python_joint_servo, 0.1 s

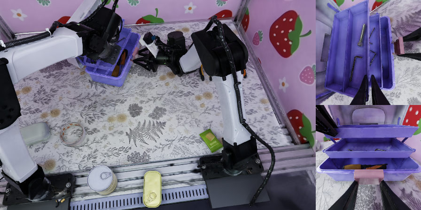R joints 16 133 67 45 -51 -15, 471 -38 67, 37 90 -22, 92 -39 -1, 46. L joints -36 110 88 -36 -23 -1, 427 72 150, 62 2 -78, -37 -87 -32, 9. Camera -132 -45 697, 50 -6 -86, -12 -99 0
right.servo_j([0.282, 2.316, 1.177, 0.789, -0.884, -0.257])
right.gripper.move(0.046)
left.servo_j([-0.634, 1.916, 1.540, -0.625, -0.402, -0.020])
left.gripper.move(0.009)

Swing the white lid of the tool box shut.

right.gripper.move(0.038)
left.servo_j([-0.635, 1.914, 1.537, -0.621, -0.400, -0.021])
